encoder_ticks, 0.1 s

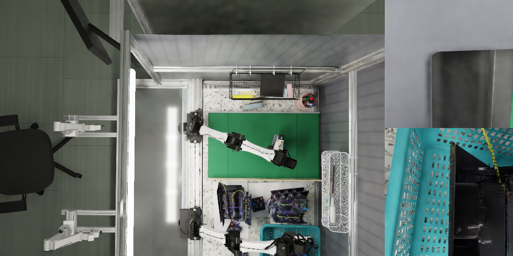R joints -2 135 143 -65 7 -12, 571 -336 199, 51 -13 -85, 10 -97 21, 3. L joints -21 144 144 -84 -16 -97, 487 166 115, 19 22 -96, 96 -24 14, 59. Camera 19 247 1993, -2 3 -100, 100 0 -2
2021,3590,3670,1303,2130,1909,3,1809,3686,3689,1088,1870,941,59

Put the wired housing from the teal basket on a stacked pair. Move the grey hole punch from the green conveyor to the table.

2021,3572,3649,1307,2124,1899,0,1805,3644,3634,1107,1870,954,18
